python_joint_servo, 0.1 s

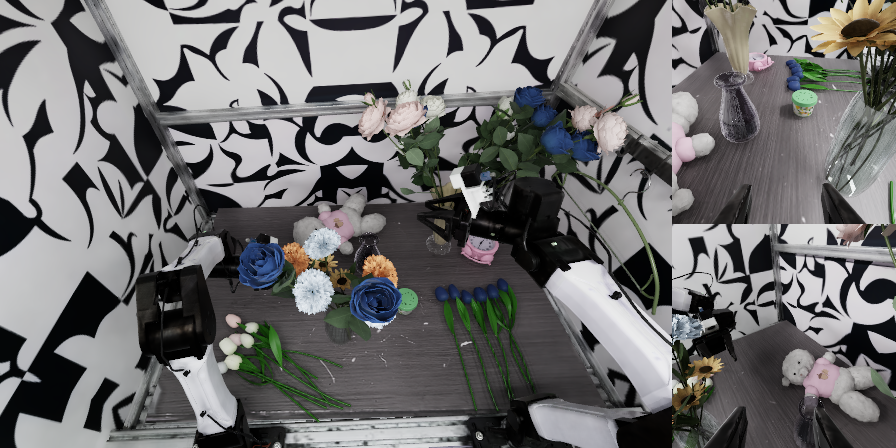R joints 9 73 69 -11 -48 -7, 349 -123 379, 54 82 -18, 83 -55 -6, 39. L joints 9 113 81 -72 74 104, 353 191 185, 7 -97 -25, -100 -8 2, 41. Camera -75 68 824, 67 0 -74, -4 -100 -3
right.servo_j([0.153, 1.273, 1.201, -0.191, -0.839, -0.130])
right.gripper.move(0.039)
left.servo_j([0.164, 1.968, 1.419, -1.252, 1.298, 1.819])
left.gripper.move(0.041)

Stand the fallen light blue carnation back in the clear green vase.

right.servo_j([0.129, 1.206, 1.187, -0.233, -0.787, -0.145])
right.gripper.move(0.040)
left.gripper.move(0.042)
